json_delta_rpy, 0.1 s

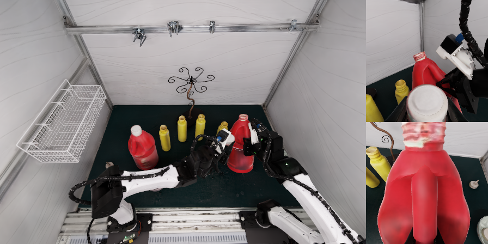R 289 -244 241, 84 11 -54, 13 -99 0, 14. L 238 -129 319, 70 -72 -3, -72 -70 -2, 47. Camera -134 61 880, 64 -1 -76, -2 -100 0

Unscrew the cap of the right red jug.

{"right": {"position": {"x": -3.8, "y": -10.1, "z": -2.4}, "rotation": {"roll": 0.2, "pitch": -2.0, "yaw": 0.6}, "grip": 0.00}, "left": {"position": {"x": 5.5, "y": -12.5, "z": -1.1}, "rotation": {"roll": 0.0, "pitch": -0.1, "yaw": -0.3}, "grip": 0.45}}
